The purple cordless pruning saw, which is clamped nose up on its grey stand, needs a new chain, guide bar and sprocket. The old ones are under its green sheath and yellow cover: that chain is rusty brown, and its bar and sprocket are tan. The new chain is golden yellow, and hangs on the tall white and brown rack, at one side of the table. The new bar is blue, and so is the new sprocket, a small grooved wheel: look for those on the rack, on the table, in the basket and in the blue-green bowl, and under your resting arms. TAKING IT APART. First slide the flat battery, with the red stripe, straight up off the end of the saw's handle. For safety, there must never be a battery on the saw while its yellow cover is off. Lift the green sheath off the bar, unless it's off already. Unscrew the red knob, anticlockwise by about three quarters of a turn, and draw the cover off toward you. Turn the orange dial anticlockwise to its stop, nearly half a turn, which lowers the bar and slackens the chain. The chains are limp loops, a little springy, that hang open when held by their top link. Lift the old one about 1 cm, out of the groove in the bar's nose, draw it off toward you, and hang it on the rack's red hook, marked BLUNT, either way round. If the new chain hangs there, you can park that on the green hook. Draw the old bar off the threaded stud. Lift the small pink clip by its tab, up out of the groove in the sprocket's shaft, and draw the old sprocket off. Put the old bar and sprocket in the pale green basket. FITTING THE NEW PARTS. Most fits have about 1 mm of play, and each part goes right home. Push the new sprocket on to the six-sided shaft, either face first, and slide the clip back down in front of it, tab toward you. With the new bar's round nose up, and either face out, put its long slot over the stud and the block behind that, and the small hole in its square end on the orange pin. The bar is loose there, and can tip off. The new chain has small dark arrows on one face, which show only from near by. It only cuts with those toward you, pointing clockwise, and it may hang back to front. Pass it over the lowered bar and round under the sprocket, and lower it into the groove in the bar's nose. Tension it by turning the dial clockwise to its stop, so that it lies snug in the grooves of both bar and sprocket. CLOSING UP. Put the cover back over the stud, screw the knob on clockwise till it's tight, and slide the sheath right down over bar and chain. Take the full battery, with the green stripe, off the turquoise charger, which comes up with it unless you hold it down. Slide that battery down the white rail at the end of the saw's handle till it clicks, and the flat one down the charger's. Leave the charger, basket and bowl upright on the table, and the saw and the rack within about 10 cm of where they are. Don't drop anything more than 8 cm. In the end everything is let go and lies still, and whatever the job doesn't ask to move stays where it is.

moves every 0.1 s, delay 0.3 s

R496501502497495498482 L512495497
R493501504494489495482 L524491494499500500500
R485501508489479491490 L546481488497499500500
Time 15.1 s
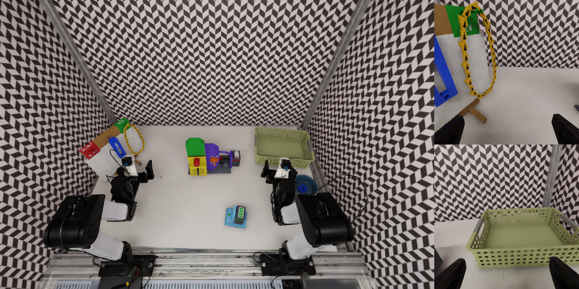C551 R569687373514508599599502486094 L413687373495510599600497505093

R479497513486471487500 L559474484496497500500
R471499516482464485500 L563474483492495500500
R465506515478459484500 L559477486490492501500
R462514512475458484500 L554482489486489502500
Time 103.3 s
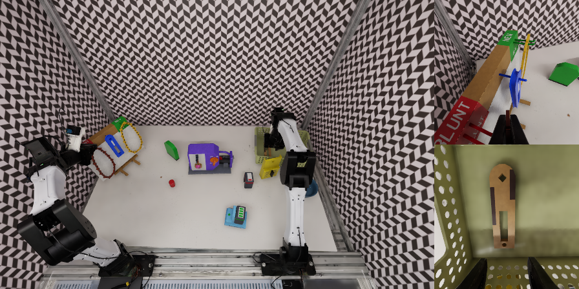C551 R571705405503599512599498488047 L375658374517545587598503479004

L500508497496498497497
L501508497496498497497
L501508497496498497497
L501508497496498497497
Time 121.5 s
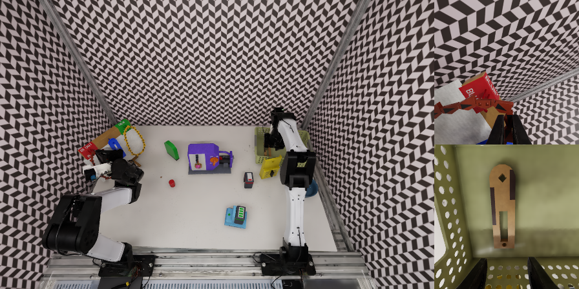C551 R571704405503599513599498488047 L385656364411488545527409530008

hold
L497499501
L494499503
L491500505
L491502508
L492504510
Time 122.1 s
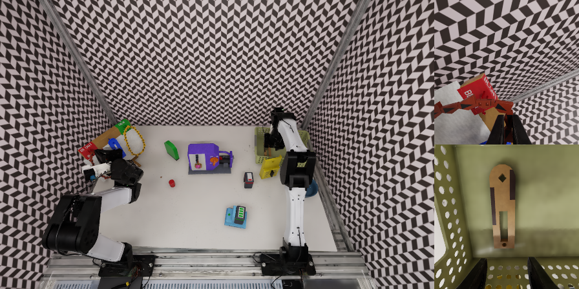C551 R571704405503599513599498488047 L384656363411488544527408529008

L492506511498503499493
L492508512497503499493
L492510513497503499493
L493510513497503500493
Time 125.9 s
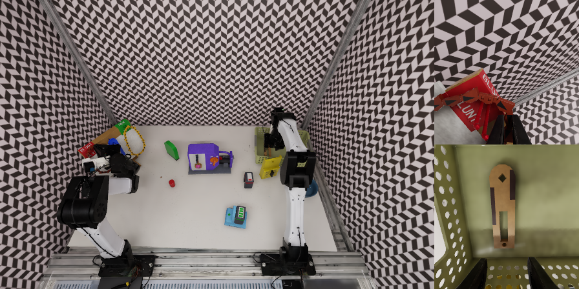C551 R571704405503599513599498488047 L377661374412484544532411531008

L502511496495499500493
L502510496495499500493
L502510496495499500493
L500509496496498500493
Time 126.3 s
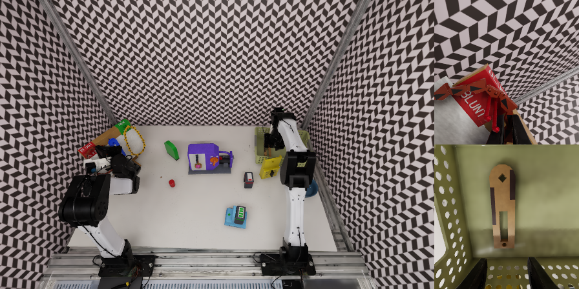C551 R571704405503599513599498488047 L377663374412485545532411534008

L500506497497498500493
L501504498
L501504499
L501503500
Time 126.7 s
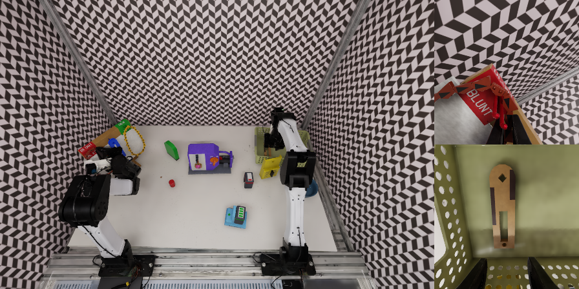C551 R571704405503599513599498488047 L377665373412486545532412536008

L501502500
hold
hold
hold
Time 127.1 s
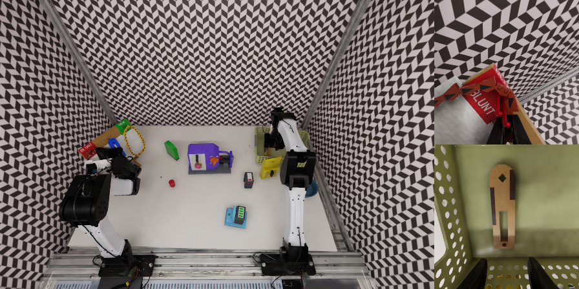C551 R571704405503599513599498488047 L377665373411487544532413538008

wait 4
L500499500500501500514
L500499500500501500514
L500499500500500500512
L500497501
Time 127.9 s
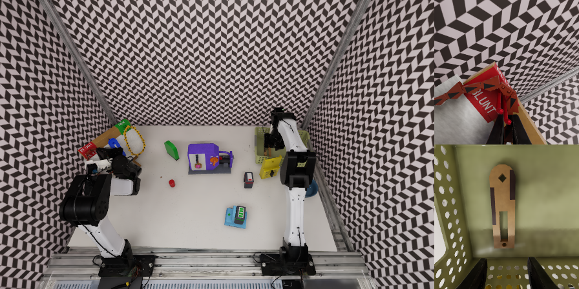C551 R571704405503599513599498488047 L377666373411487544532413538008

L500497501
L500497501
L506498498502502499500
L512499495504504498500
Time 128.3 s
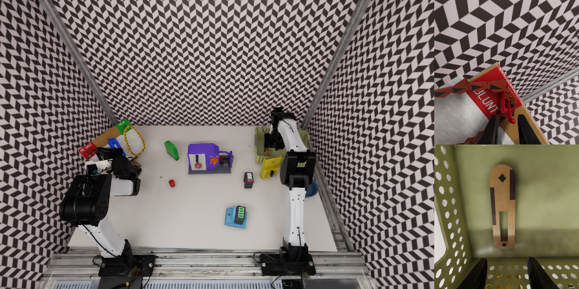C551 R571704405503599513599498488047 L377666373411487544531413539020

L520501491504506497500
L524500487505507496500
L542503488498511500500
L558509490490516504500
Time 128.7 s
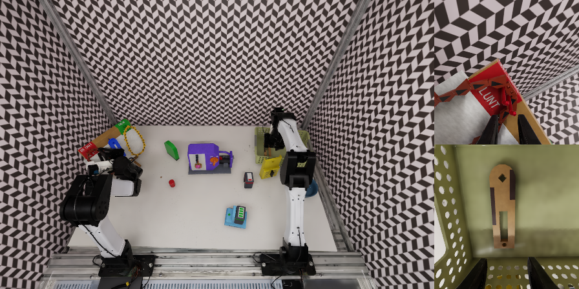C551 R571704405503599513599498488047 L379668373412488546532413539020

L572516492482520509500
L574518493479521513500
L572519493479520516500
L571522493479520518500
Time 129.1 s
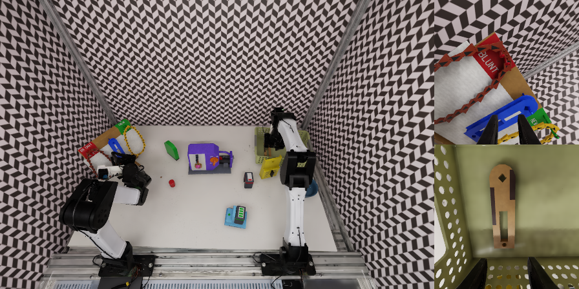C551 R571704405503599513599498488047 L395672370420492560538416539020

L572524492480520519500
L572529493480520520500
L572532494481521522500
L571533494483521524500
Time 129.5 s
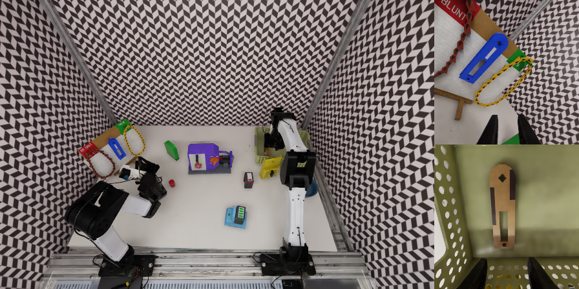C551 R571704405503599513599498488047 L420678368440496580560431541020

L573531496486521525500
L576528498488522526500
L578526500490522528500
L577526500491522530500
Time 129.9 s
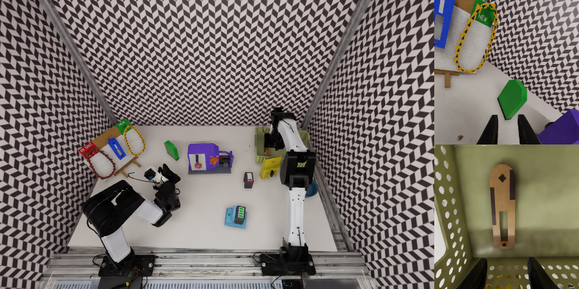C551 R571704405503599513599498488047 L444688366462503592582454535020

L565524509493519528500
L553522516495516525500
L531513515497510517500
L516507508499506511500
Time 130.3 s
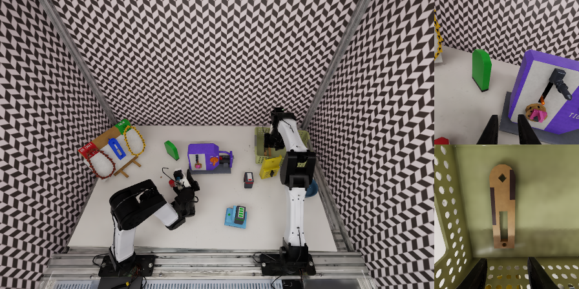C551 R571704405503599513599498488047 L469697366484506598597481517020

L505502503500503506500
L502501503
L501500503
L500500503
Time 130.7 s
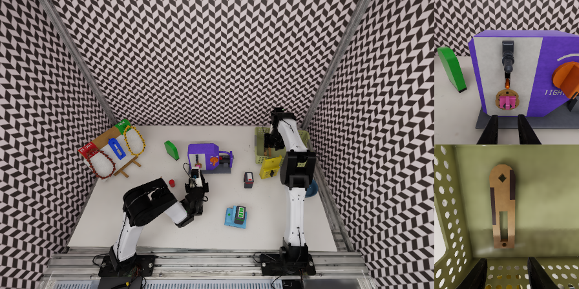C551 R571704405503599513599498488047 L479701369494509599600499506020

L501498502
L501497502
L500497502
L499497501
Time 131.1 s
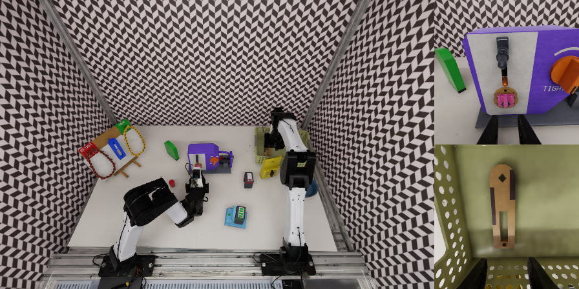C551 R571704405503599513599498488047 L479702369495509599600502505020

L499499501
hold
hold
hold
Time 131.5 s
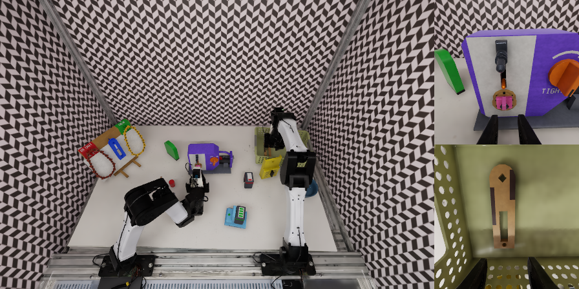C551 R571704405503599513599498488047 L480702369495508600600501505020

hold
L499501503
L499501506499499499500
L498502509
L499502509
L499505509
L499507508
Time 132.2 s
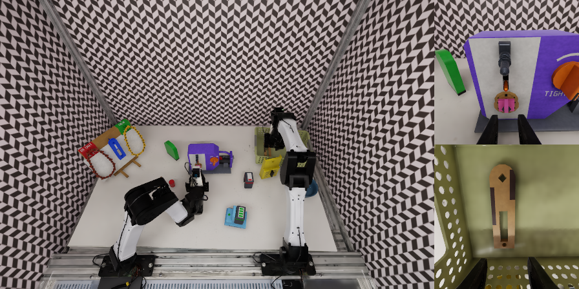C551 R571704405503599513599498488047 L479701370494507600600500506020

L500507505
L500507505
L501506506497500501500
L501505506
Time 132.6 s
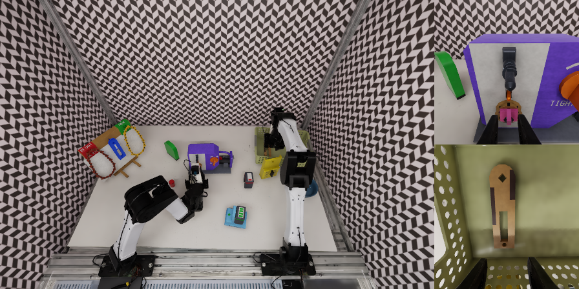C551 R571704405503599513599498488047 L478701374493507600600499507020

L501505503
L500506500
L500505499
L500505499
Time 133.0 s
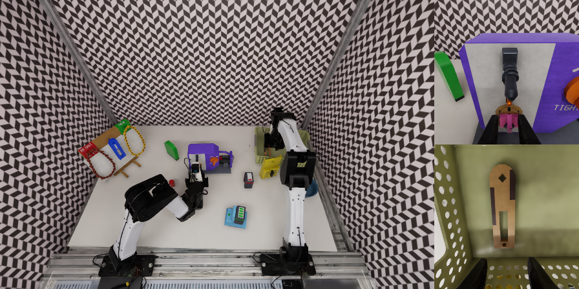C551 R571704405503599513599498488047 L478701376493507599600499507020

L500505499
L500504499
L500502499
hold
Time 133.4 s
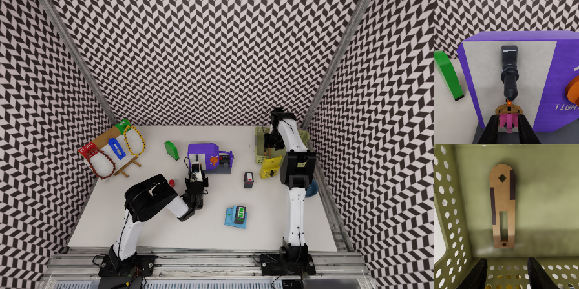C551 R571704405503599513599498488047 L478702376493508599600499507020

hold
hold
hold
L500499500501500500480
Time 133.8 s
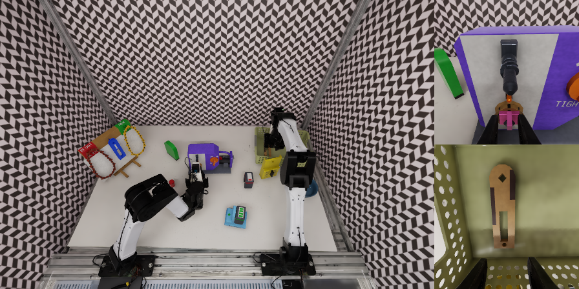C551 R571704405503599513599498488047 L478703375493510599600500507020

L500499500501500500480
L500499500501500500493
hold
hold
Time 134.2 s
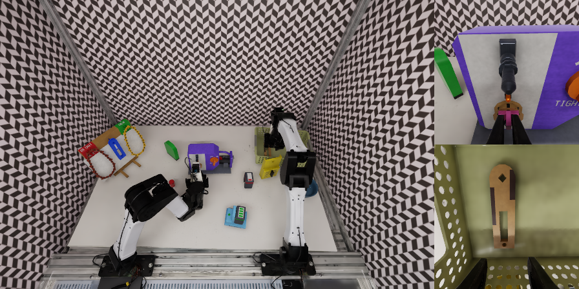C551 R571704405503599513599498488047 L478703375494510599600500506006

hold
hold
hold
hold
hold
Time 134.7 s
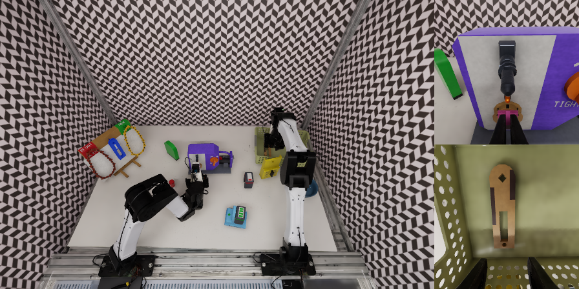C551 R571704405503599513599498488047 L479703376494509599600499506004

hold
L499497499
L499494499
L499490499
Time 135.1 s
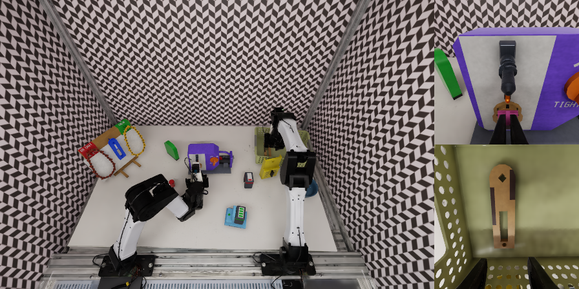C551 R571704405503599513599498488047 L479703376494509599600499506004

L499487500
L499483500
L499479500
L499481500
L499486499
L499491499
L499492499
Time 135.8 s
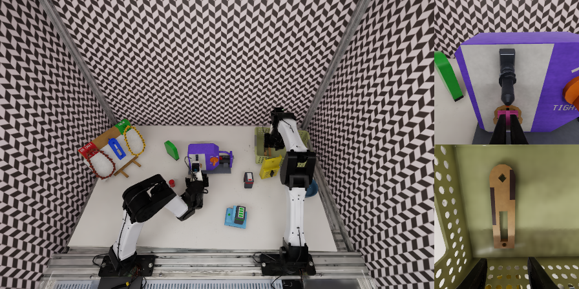C551 R571704405503599513599498488047 L479701376494509599600499506004

L498491500
L498491500
L499492500
L500494500
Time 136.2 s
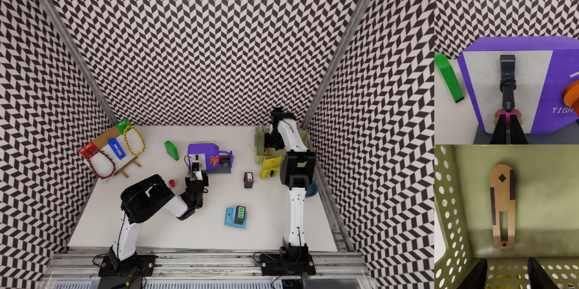C551 R571704405503599513599498488047 L479700376493509599600500507004

L499499500
hold
hold
hold
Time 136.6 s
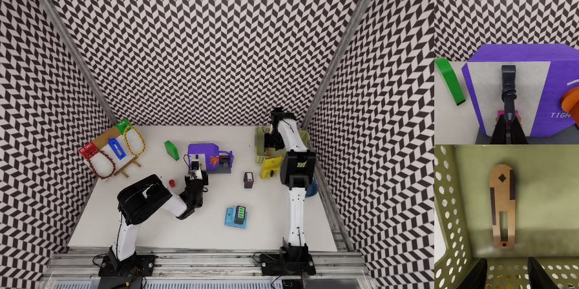C551 R571704405503599513599498488047 L478698376493509599600499507004

hold
hold
R496488497504495498512 L501499493
R492476495507490496512 L501498487
R481453489514481492507 L496495474
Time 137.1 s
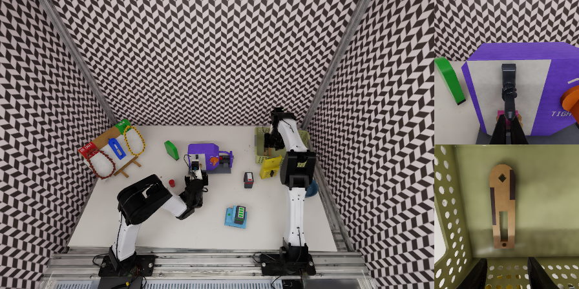C551 R571704405503599513599498488047 L478698376493509599600500507004

R469428490523473490500 L494491463
R452426485529469491500 L472483469501500497497
R442436484532469494500 L450477482503500495497
R435462482530475498500 L433473497503499494497
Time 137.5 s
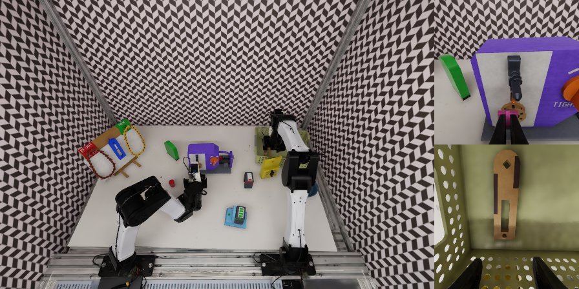C551 R570704401505599512600496494058 L477698373493510599600502507004

R432482484528480500500 L430472506503500495497
R430496487528487503500 L446477507502503496497
R429500488529492505500 L461484504501506499497
R429500491531498508500 L477495503499507501497
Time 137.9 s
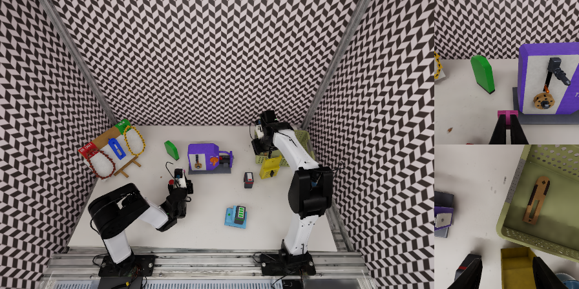C551 R553685389502593537597489523058 L462694363491511599600502508004

R429498495532502511500 L485502502497507502497
R429499498534507513500 L496504502497507502497
R430500499535510515500 L502504501498506501497
R431501500536514517500 L507504500498505501497
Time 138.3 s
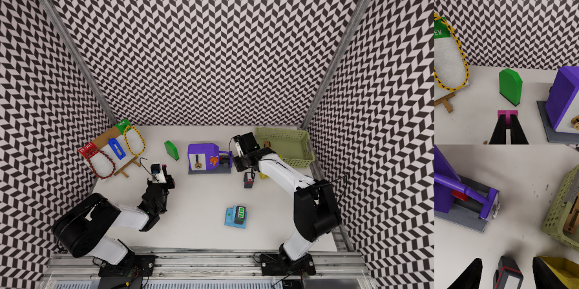C551 R531692376493585552592485537058 L442685365488507599599497512004

R431504502537517519500 L506505500498503501497
R433510503538520520500 L504503500
R435510502539522522500 L503502501
R446502512537522522500 L503501501
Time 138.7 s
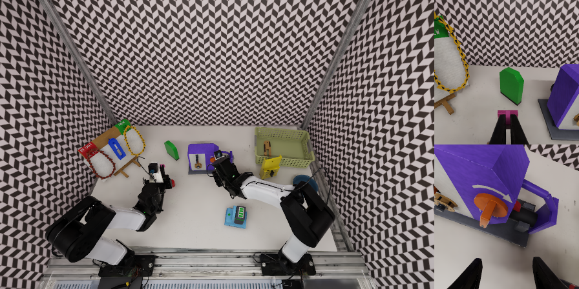C551 R505700368486566574593483533058 L440685365491509599600498509004

R455490522534521523500 L503500501
R473473525527517521500 L502500501
R489468518519513518500
R501473509512509512500
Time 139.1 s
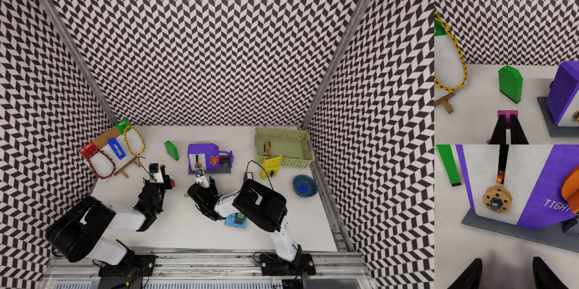C551 R483715366490542590597483519058 L441686365492510599600499508004

R501483505508506507500
R500488503505504505500
R499491502504503504500
R499494502503502503500
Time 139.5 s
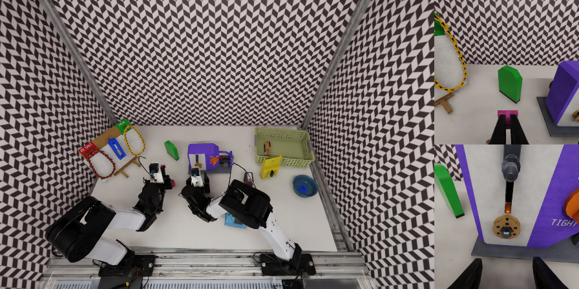C551 R478710371495526596600494507058 L441686365493510599600499507004

R499497501
hold
R499504499
R499505499
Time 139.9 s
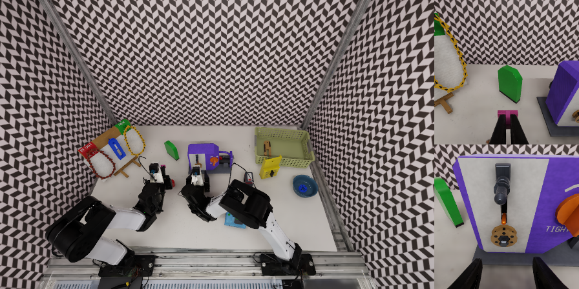C551 R479707372497522597600498503058 L441686365493510599600499507004

R499503499
R498501499
hold
hold
